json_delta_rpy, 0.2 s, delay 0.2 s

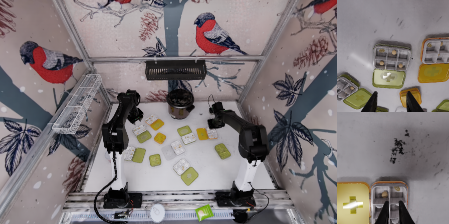R 442 -267 56, 32 -3 -95, 12 -99 7, 12. L 446 269 121, 4 -1 -100, 65 -76 3, 36. Camera -118 50 887, 65 0 -76, -1 -100 -1

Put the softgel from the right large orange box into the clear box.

{"right": {"position": {"x": 0.1, "y": -0.3, "z": 0.0}, "grip": 0.12}, "left": {"grip": 0.39}}
